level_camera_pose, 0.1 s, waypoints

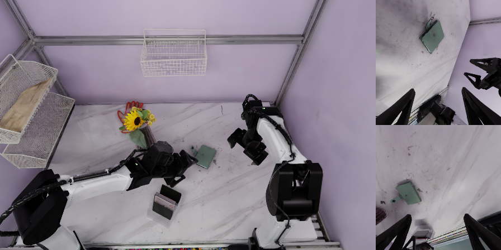R 213 730 445, -8 99 7, 70 11 -70, 92. L 0 744 389, 69 64 35, 54 -77 35, 86. Camera 882, 0 78 63, 100 0 0
R553682361492599507570511430092 L500686347569564535554423535086

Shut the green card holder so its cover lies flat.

R554684360490599507570512430091 L499684345569564534555423534095
